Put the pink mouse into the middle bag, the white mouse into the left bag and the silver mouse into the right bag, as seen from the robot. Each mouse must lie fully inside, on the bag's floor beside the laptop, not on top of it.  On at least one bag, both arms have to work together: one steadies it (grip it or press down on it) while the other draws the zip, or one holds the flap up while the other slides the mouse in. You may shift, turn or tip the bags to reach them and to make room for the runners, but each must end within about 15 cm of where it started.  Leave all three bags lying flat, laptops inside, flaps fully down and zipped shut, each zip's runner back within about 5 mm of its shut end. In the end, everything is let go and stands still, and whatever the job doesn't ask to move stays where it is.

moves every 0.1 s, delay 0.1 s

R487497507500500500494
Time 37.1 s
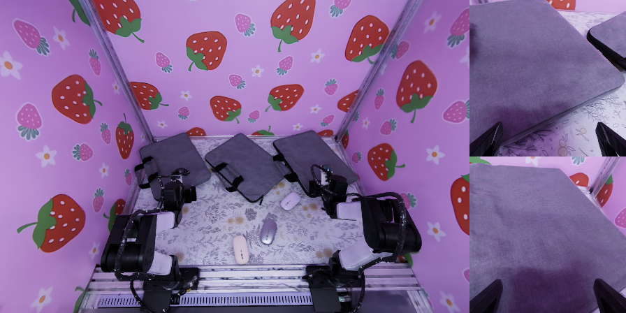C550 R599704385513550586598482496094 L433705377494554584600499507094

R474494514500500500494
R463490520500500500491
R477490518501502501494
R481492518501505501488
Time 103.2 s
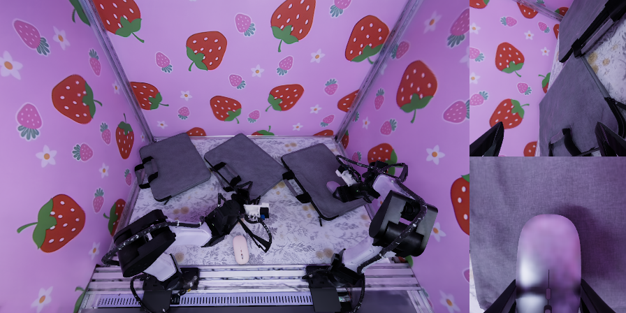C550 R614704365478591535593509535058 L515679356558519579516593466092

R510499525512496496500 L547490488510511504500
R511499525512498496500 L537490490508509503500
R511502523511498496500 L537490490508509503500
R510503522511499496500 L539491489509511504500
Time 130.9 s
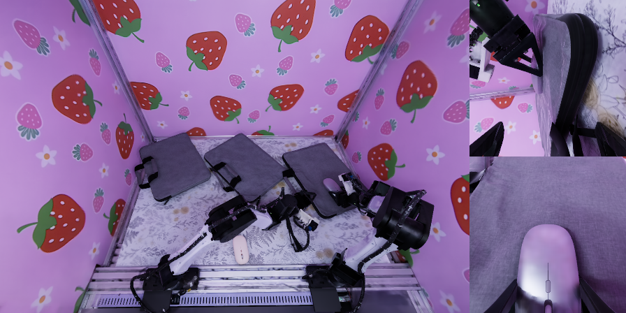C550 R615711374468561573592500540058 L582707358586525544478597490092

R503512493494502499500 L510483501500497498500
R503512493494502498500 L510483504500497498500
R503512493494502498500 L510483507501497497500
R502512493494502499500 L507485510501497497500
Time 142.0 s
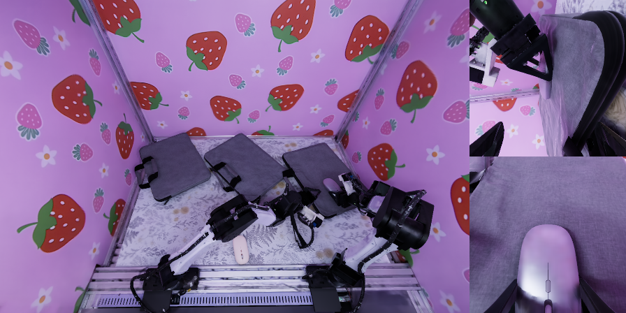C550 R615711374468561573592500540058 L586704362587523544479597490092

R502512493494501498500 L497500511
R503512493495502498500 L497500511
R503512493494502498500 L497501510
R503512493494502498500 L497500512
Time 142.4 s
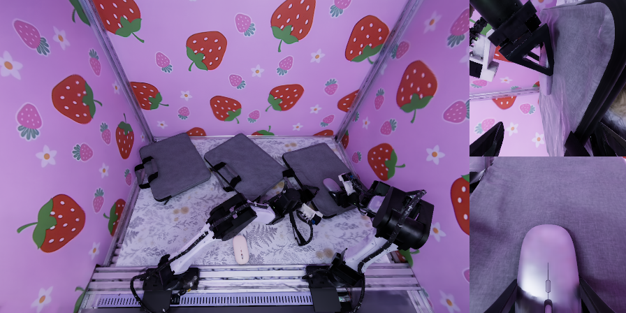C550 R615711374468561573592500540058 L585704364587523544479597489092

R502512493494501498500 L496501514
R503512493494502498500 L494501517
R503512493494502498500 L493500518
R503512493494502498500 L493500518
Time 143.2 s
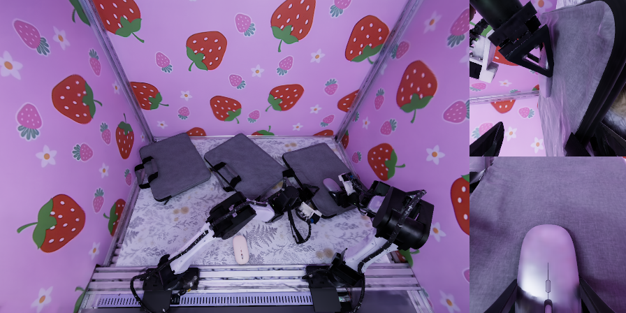C550 R615711374468561573592500540058 L586704365589524540479597489092

R502512493494501498500 L494500515502497500500
R503512493494502498500 L494499514502497500500
R502512493495501498500 L495499511502497500500
R503512493495502498500 L496498508
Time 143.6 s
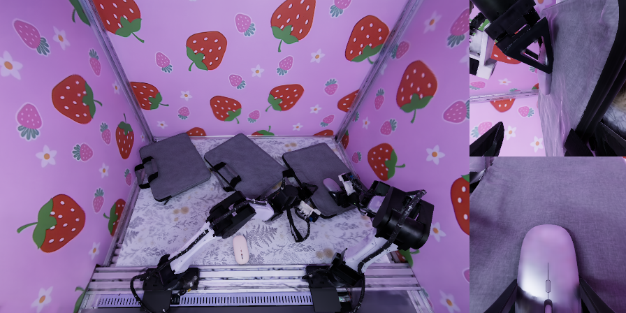C550 R615711374468561573592500540058 L585705368588524541479597489092

R503512493495502498500 L498498505
R502512493494501499500 L499498503
R502512493494501499500 L500498501
R502512493495501498500 L500498501
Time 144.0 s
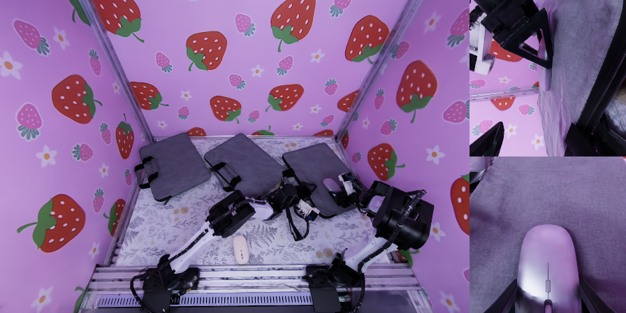C550 R615711374468561573592500540058 L584705369588524542479597490092

R501512494495501498500 L500498501
R501512493494501499500
R502513493494501499500
R502512493494501498500 L501498499
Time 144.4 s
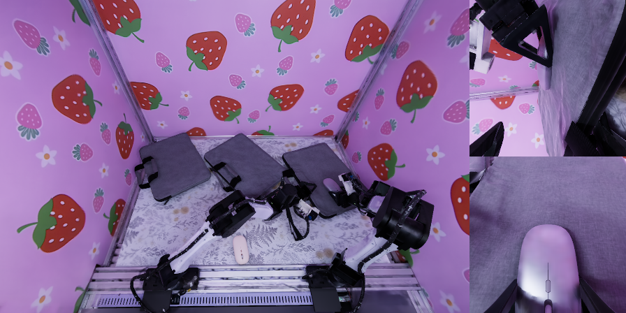C550 R615711374468561573592500540058 L584705369587524543479597490092

R502512493494501498500
R502512494495501498500 L501498499
R502512493495501498500 L501498499
R502512493495501498500 L501498499
R502512493494501498500 L500498502
R502512493494501499500 L498498505
R502512493495501498500 L497499508500499500500
R502512493494501498500 L496499511
R501512494494501498500 L496499513500498500500
R502512494495501498500 L495499514
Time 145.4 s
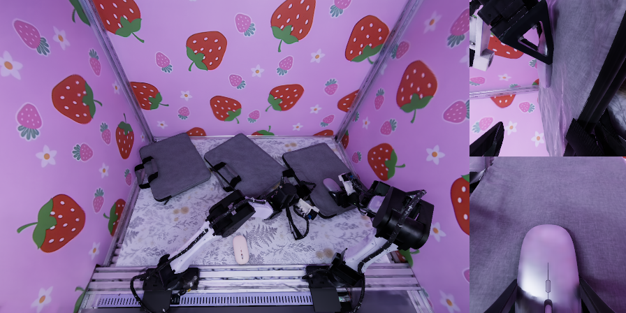C550 R615711374468561573592500540058 L583705371587523544479597490092

R502512493495502498500 L495499514500498500500
R503512493494502498500 L494499514500497500500
R502513493494501498500 L494499515
R503512493494502498500 L494499516500497500500
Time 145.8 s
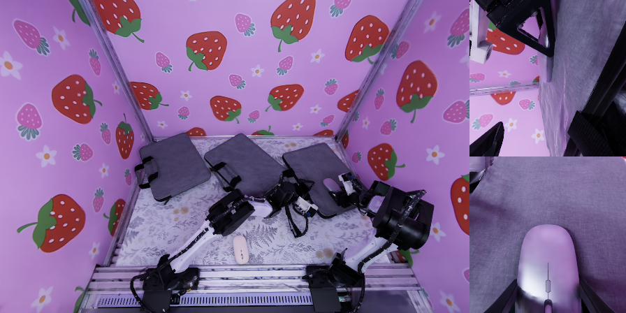C550 R615711374468561573592500540058 L582705373586523545480597490092

R503512493494502499500 L493500517500496500500
R503512493494502499500 L492500518500496500500
R503512493494502498500 L492499520500495500500
R502512493494501499500 L491499521500494500500
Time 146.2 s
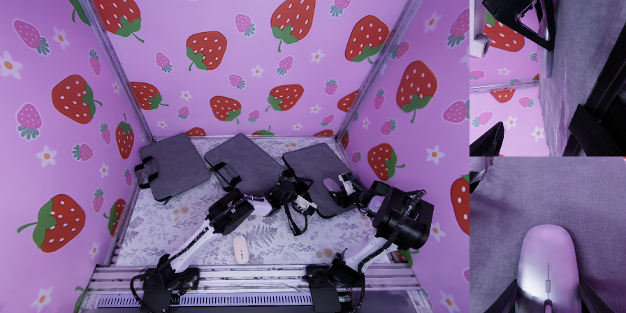C550 R615711374468561573592500540058 L582705376586523546480597490092

R502512493495501499500 L491500522500494500500
R502512493494501499500 L490499523500493500500
R501512494494501498500 L491499521500494500500
R501512493494501499500 L490499520500494501500
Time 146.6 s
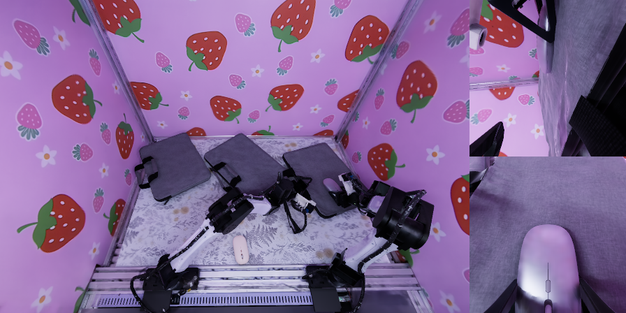C550 R615711374468561573592500540058 L581705378585523548480597489092

R502513493494501499500 L490499521500494501500
R503513493494502499500 L490499520500494501500
R502512493494501499500 L490499520500494500500
R501512493494501499500 L490499520500494500500
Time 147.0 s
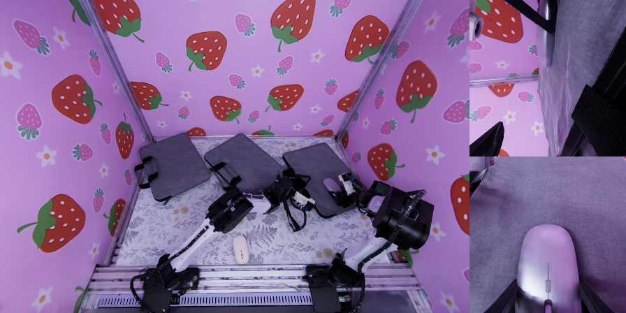C550 R615711374468561573592500540058 L580705381584523550480597489092

R501512493494501499500 L490499519500494500500
R501512493494501499500 L491499517499494500500
R502512493494501499500 L492499515499495500500
R502512493494501499500 L492499513499495501500
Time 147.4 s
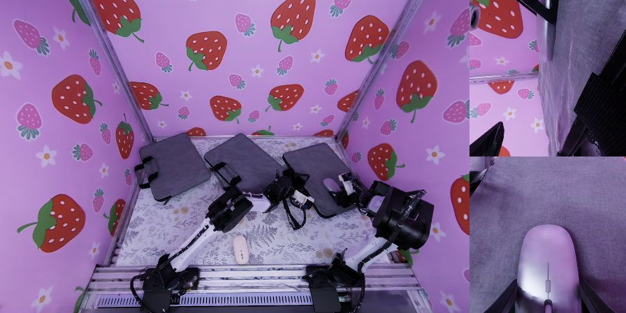C550 R615711374468561573592500540058 L579705383583522551481597489092

R501512493494501499500 L493499512500496501500
R501513493494501498500 L493499511499496501500
R501512493495501499500 L494499510499497500500
R502512493494501499500 L494499509500497500500
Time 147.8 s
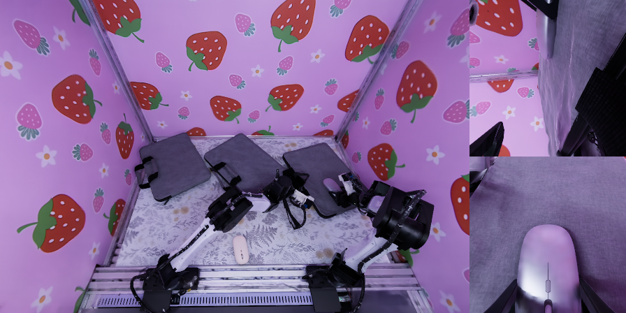C550 R615711374468561573592500540058 L579705384582523552480597488092

R502512493494501498500 L495499508
R501513493494501499500 L496500506
R501512493494501499500 L497500504
R502512493495501498500 L498500502
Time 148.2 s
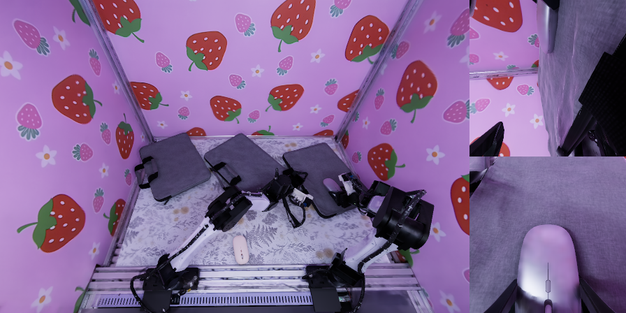C550 R615711374468561573592500540058 L578705385581523554481597488092

R502512493494501499500
R502513493494501499500
R501512493494501498500 L501500498
R501512494495501498500 L501500498
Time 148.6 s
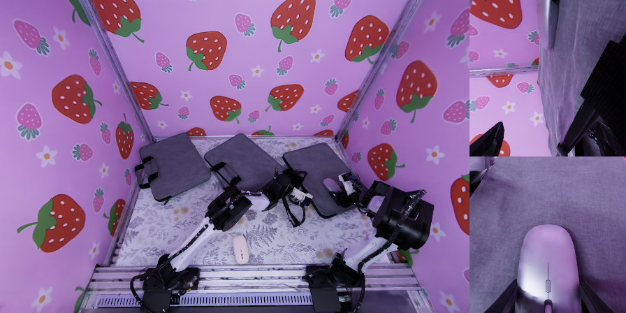C550 R615711374468561573592500540058 L577705386581523555481597488092

R501512493495501499500 L501501498
R502512493494502499500 L501501498
R502512493494501498500 L501500498
R502512493494501498500 L501501498
R502513493494502499500 L501500498
R502512493495501498500 L501501500
R502512493495501498500 L500501502500500500500
R502512493494501499500 L499501505
R502512493494501499500 L498501507500499500500
R502513493494501499500 L498501510500498500500
R501512493495501498500 L497501511
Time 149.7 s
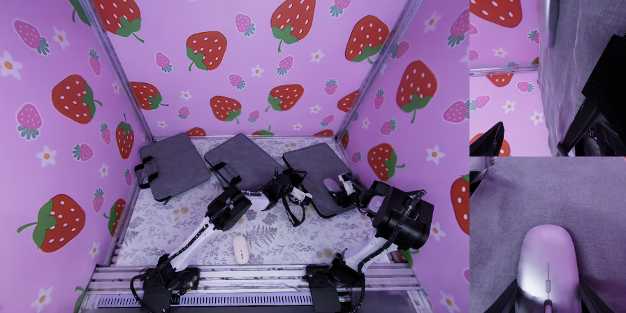C550 R615711374468561573592500540058 L577705387580522555481597488092

R501512494495501498500 L497501512499497501500
R501513493494501499500 L496501512499496501500
R502512493494501499500 L496502512500496500500
R502512493495501498500 L496502512500496500500
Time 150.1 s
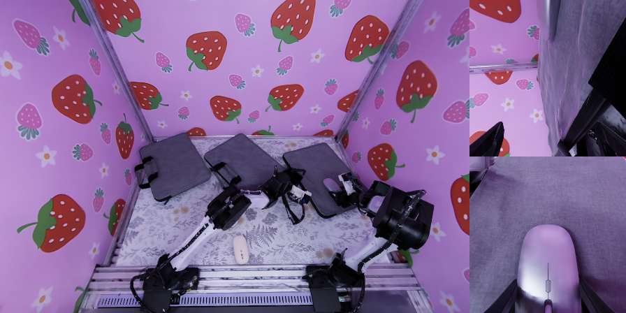C550 R615711374468561573592500540058 L576705390579523557481597487092

R502512493494501498500 L497501510500497500500
R501513493494501499500 L498501507
R502512493495501499500 L499501504
R502512493495501498500 L500502503
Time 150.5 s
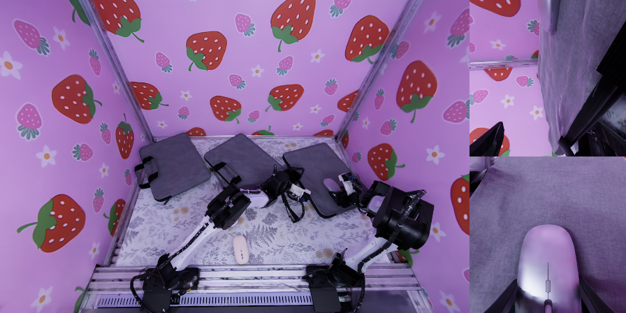C550 R615711374468561573592500540058 L576705392578523558481597487092

R501513493494501499500 L500502502
R501512493494501499500 L500502501
R502512493495501498500
R502512493494501498500
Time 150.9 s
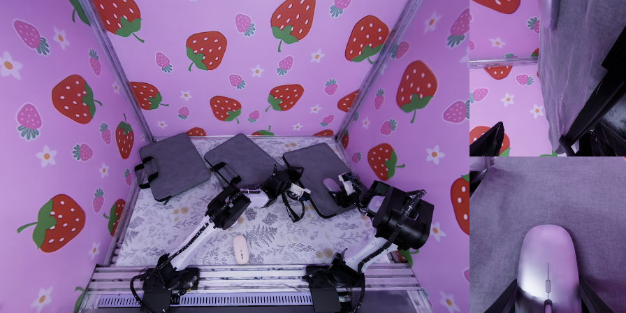C550 R615711374468561573592500540058 L575705393577523559481597487092

R501512493494501499500 L501502499
R501513493494501499500 L501502499
R502512493495501498500 L501502499
R502512493495501498500 L501502498
R502512493494501499500 L501501498
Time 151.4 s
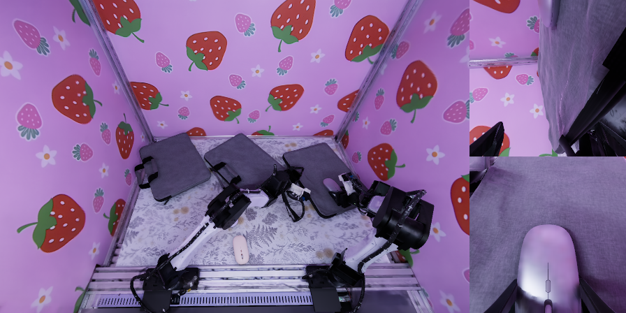C550 R615711374468561573592500540058 L575705393577523559481597487092

R501508494494501498500 L498501493500503499500
R501503495494501499500 L495500487500506499500
R501498496495501498500 L493500482500509498500
R502494497495502498500 L493497477501512498500
R502490498496502498500 L496491472501514498500
R502485501497501499500 L498492467501517498500
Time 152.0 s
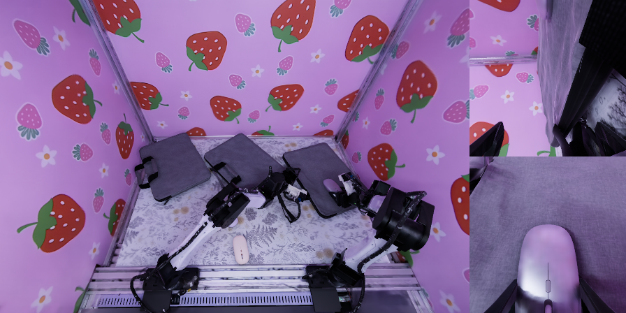C550 R614711373469564570592501540058 L570706393578520559484598489092

R502478503 L502492462501519498500
R502471506 L504492459501520498500
R503460507502500498500 L506492463500517499500
R503451508504500498500 L508493468499514500500
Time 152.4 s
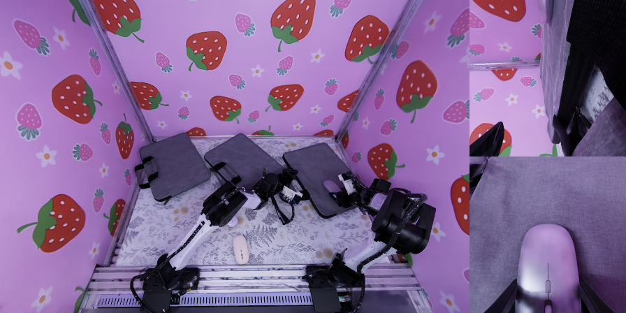C550 R614710370469569565592506538058 L568706389584517552485599492092

R502449505508500497500 L509493472499512501500
R501448503511499496500 L510493473499511501500
R498456495512500496500 L510493474499511501500
R495465489512500496500 L509494474499511501500
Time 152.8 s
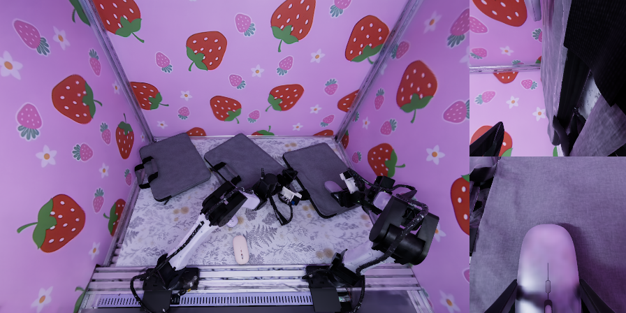C550 R612703367469572563593507537058 L568706388585517550485598492092

R493472482511500497500 L508493479499509500500
R494473482512500497500 L508493484500507500500
R495472484513499496500 L508492489500505499500
R494472485514499495500 L506492493501503499500
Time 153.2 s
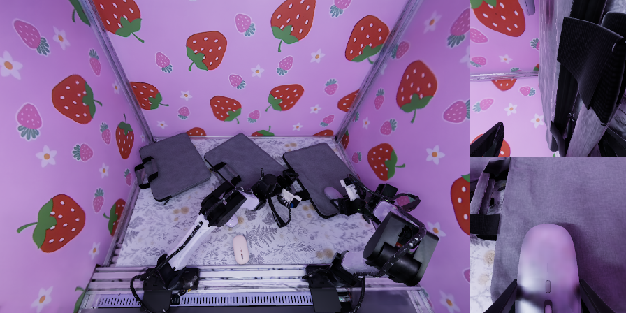C550 R608703355471573562594509533058 L569706383588519544483598491092

R493472485514498495500 L503493497
R492473484514498496500 L500495501
R493473486514497496500 L499498502
R493474489514497497500 L499499502
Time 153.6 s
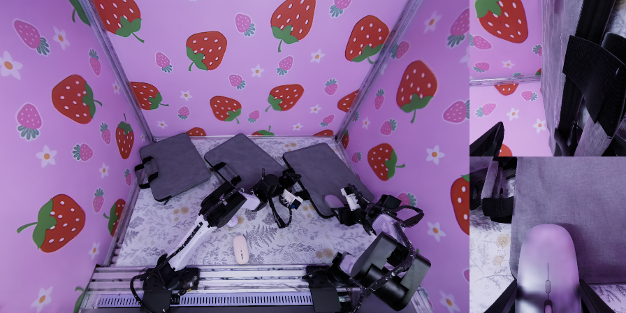C550 R605702345475573563595507530058 L570705382589519542483598492092

R493474494514496497500 L499499502
R495475502514495497500 L499499502
R496475505514495497500 L499499502
R498475506514496497500 L499499502
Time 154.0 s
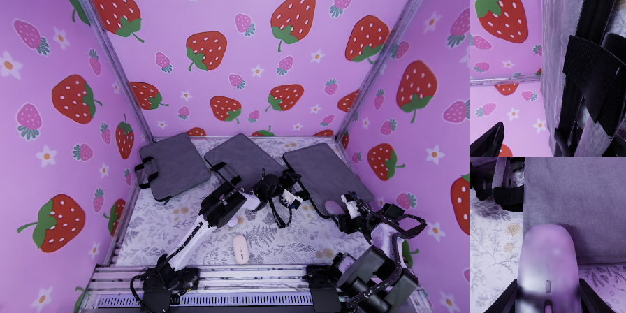C550 R603702339474573563595508530058 L570705382589519542483598492092

R499475506514496497500 L499499502
R499474506514496496500 L499499502
R499475507514496496500 L499499502
R499475507514496496500
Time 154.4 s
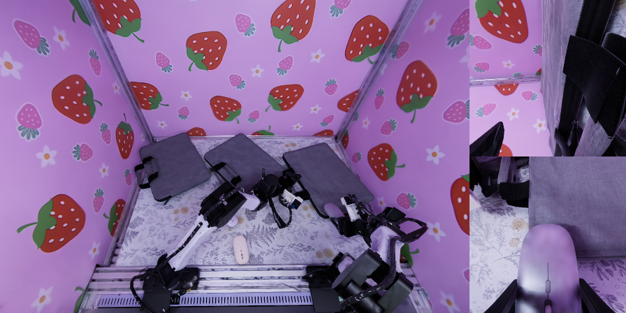C550 R601702336475573563595508529058 L570704382589519542483598492092

R500476507514497497500
R501476510514497497500
R502476512515496496500
R503475515515496496500
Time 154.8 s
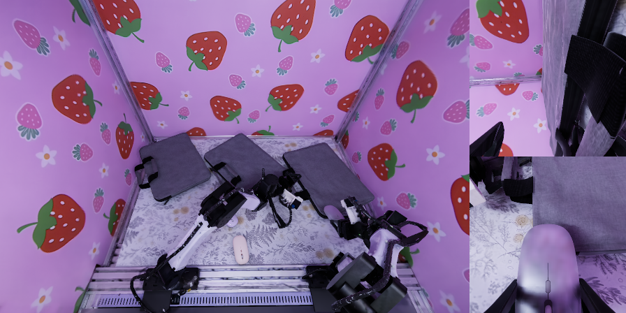C550 R600702334474573563595509529058 L570704382589518543484598492092

R504475516515496496500
R505475516515497496500
R505475516515497496500
R505477515514497496500
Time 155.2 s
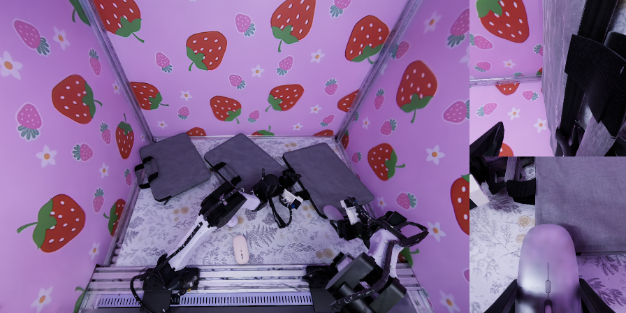C550 R600701335474571565595507530058 L570704382589518543484598492092

R505481513511497496500
R504485510508498497500
R504489507505499498500
R502494504
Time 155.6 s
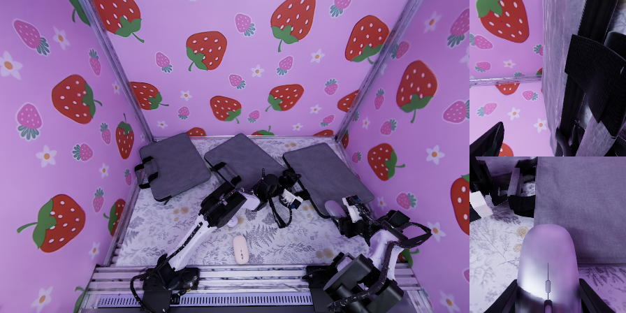C550 R601696338474566571594502533058 L570704382589518543484598492092

R501498501
hold
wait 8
L500501500500500500494
L500500500500500500494
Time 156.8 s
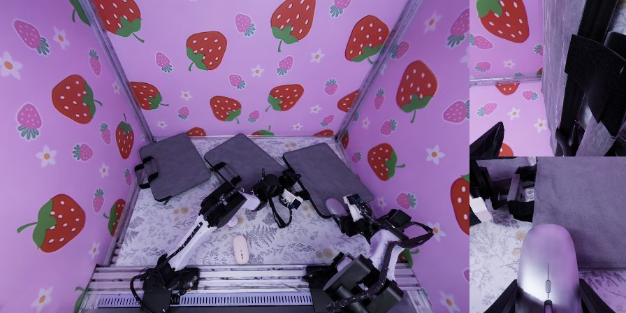C550 R601695338474565571594501533058 L570704382589518543484598492090

L500500500500500500488
L500500500500500500488
L500500500500500500488
L500500500500500500488
